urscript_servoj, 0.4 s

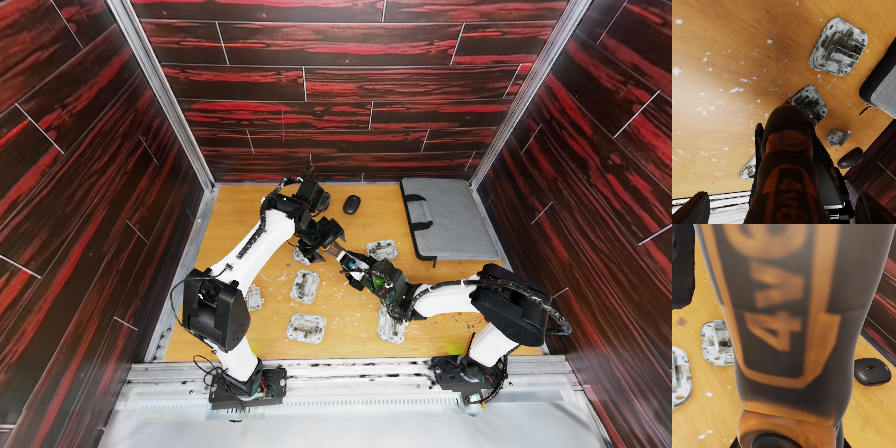R joints 52 95 34 46 18 -23, 304 14 125, 79 55 -28, 61 -65 45, 41. L joints -29 98 91 -63 25 -62, 303 61 193, 5 -50 -86, 47 -75 46, 76. Camera -109 90 862, 60 -5 -80, -7 -100 1
servoj([0.9133, 1.6661, 0.5965, 0.7942, 0.3103, -0.4018]) # right
rq_move(140) # right
servoj([-0.5052, 1.7135, 1.5846, -1.0952, 0.4390, -1.0848]) # left
rq_move(39) # left

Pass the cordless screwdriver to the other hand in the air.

servoj([0.9137, 1.6661, 0.5966, 0.7935, 0.3093, -0.4027]) # right
rq_move(255) # right
servoj([-0.5052, 1.7139, 1.5890, -1.0988, 0.4394, -1.0850]) # left
rq_move(213) # left
